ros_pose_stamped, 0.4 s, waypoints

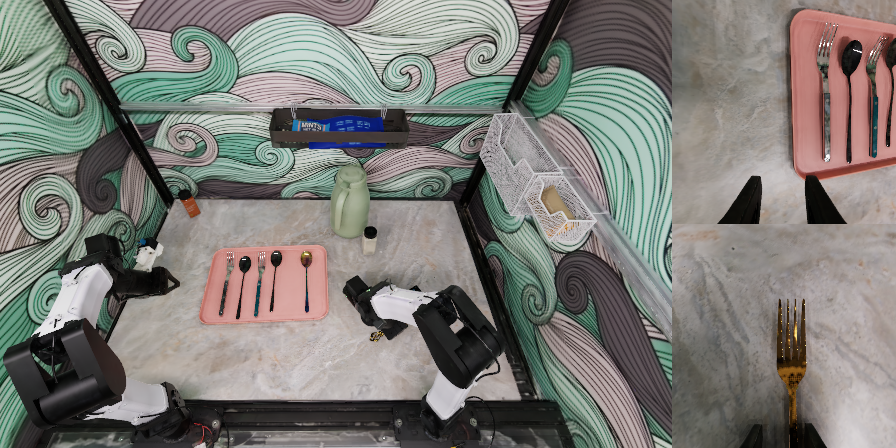R 254 -247 15, 28 -51 -81, -88 -48 0, 32. L 303 380 128, 41 -27 -87, 2 -95 30, 32. Camera -116 -58 877, 65 -1 -76, -1 -100 1
right_pose: {position: {x: 0.2544, y: -0.2473, z: 0.0146}, orientation: {x: 0.818, y: -0.488, z: 0.263, w: 0.154}}
right_gripper: {position: 0.0323}
left_pose: {position: {x: 0.3029, y: 0.3801, z: 0.1277}, orientation: {x: 0.967, y: 0.039, z: 0.205, w: 0.146}}
left_gripper: {position: 0.0324}

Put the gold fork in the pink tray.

right_pose: {position: {x: 0.2504, y: -0.2531, z: 0.0109}, orientation: {x: 0.821, y: -0.479, z: 0.264, w: 0.162}}
right_gripper: {position: 0.0331}
left_pose: {position: {x: 0.2988, y: 0.3712, z: 0.1264}, orientation: {x: 0.966, y: 0.034, z: 0.197, w: 0.165}}
left_gripper: {position: 0.0330}
